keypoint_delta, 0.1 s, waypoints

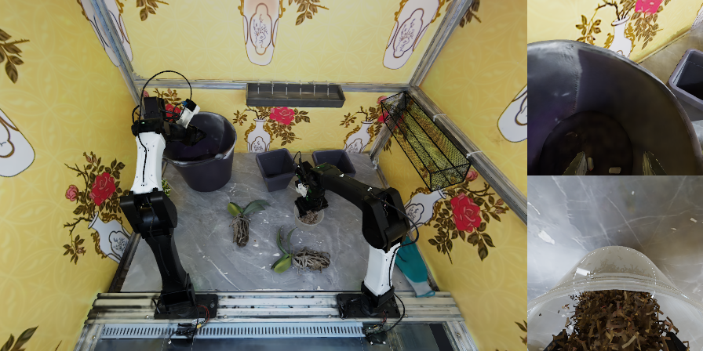R 201 781 468, 1 100 -1, 93 0 37, 65. L -234 534 663, 52 55 66, 79 -2 -61, 40. Camera 857, 1 76 65, 100 -2 0

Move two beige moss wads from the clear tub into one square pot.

R500509498503500502494500499 L501500499502500500494500504
